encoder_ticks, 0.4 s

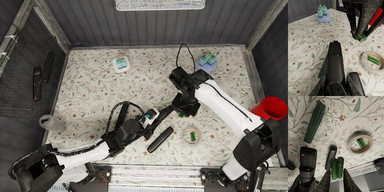R joints 32 101 89 -80 -6 64, 252 -121 145, -11 8 -99, -53 -85 -1, 19. L joints -55 79 27 28 -4 -2, 231 -7 121, 58 -70 -42, -77 -63 0, 33. Camera -1 -3 868, 42 7 -90, 2 -100 -6
2411,3201,3057,1141,1976,2780,19,1422,2948,2352,2369,1997,2024,33

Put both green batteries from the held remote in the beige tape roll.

2431,3092,2865,1246,2016,2638,0,1422,2948,2352,2369,1997,2024,0
